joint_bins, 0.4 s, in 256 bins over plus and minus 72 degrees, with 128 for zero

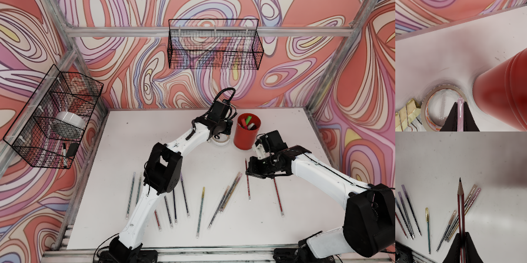R joints 21 85 56 -39 -17 29, 290 -142 107, 24 41 -88, -3 -90 -42, 5. L joints -35 143 127 -27 0 -12, 541 -75 105, 60 -42 -68, -44 -89 16, 8. Camera -117 64 875, 63 -1 -78, -1 -100 0

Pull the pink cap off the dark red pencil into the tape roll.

103 124 124 119 147 98 0 128 133 128 131 128 130 0
